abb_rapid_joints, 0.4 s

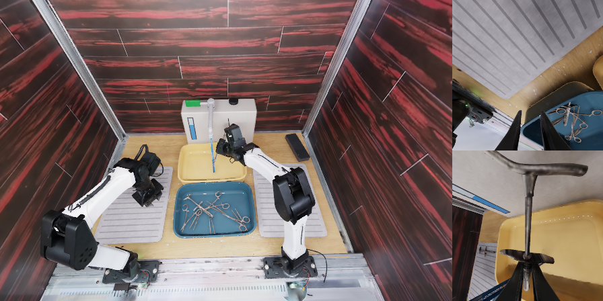R joints 26 111 88 -16 -6 40, 482 -41 177, 64 44 -63, 3 -83 -55, 12. L joints -17 84 67 -73 0 -65, 234 235 133, -1 -1 -100, 74 -67 -1, 26. Camera -125 -57 894, 63 -1 -77, -3 -100 0
T_ROB_R: MoveAbsJ [26.4,110.8,87.7,-16.1,-6.0,40.3], vmax, fine, tool0;
T_ROB_R: g_MoveTo 11.6;
T_ROB_L: MoveAbsJ [-17.5,83.7,66.7,-73.1,0.4,-65.0], vmax, fine, tool0;
T_ROB_L: g_MoveTo 26.2;

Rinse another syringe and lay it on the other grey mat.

T_ROB_R: MoveAbsJ [25.7,112.5,88.3,-12.2,-6.1,40.3], vmax, fine, tool0;
T_ROB_R: g_MoveTo 0.0;
T_ROB_L: g_MoveTo 27.0;
